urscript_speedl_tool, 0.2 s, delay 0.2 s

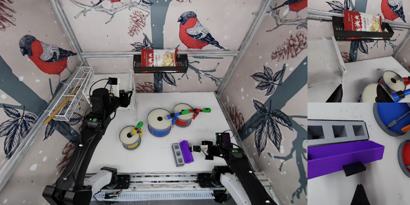R 269 786 287, -55 75 37, 11 -37 92, 0. L -147 471 477, 39 22 89, 91 -20 -35, 48. Camera 879, 0 76 65, 100 0 0

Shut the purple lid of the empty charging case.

speedl(in_tool([-0.001, -0.002, 0.001, 0.00, 0.00, 0.00]), a=5) # right
rq_move(255) # right
speedl(in_tool([0.055, -0.092, -0.079, 0.36, 0.34, -0.50]), a=5) # left
rq_move(125) # left
